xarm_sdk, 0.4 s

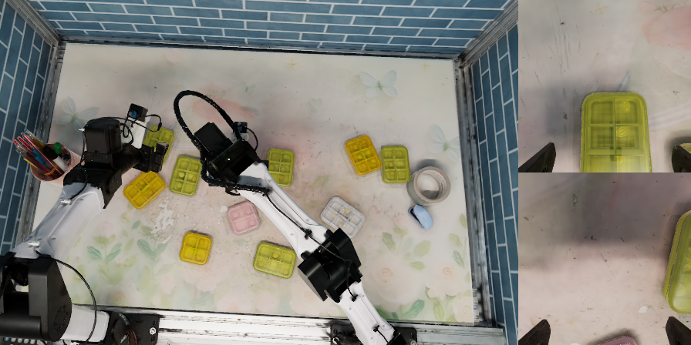R 375 28 58, 15 -2 -99, 0 -100 2, 88. L 447 262 67, 60 -19 -78, -30 -96 1, 88. Camera 174 -27 948, 23 1 -97, 5 -100 0
right.set_servo_cartesian([374.8, 28.2, 58.1, 178.9, -8.6, 0.0])
right.set_gripper_position(809)
left.set_servo_cartesian([447.3, 262.1, 66.5, 179.4, -38.8, -16.8])
left.set_gripper_position(803)

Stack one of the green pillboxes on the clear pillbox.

right.set_servo_cartesian([400.5, -23.1, 81.9, 180.7, -10.4, -1.3])
right.set_gripper_position(816)
left.set_servo_cartesian([447.3, 262.1, 66.6, 179.4, -38.8, -16.8])
left.set_gripper_position(812)
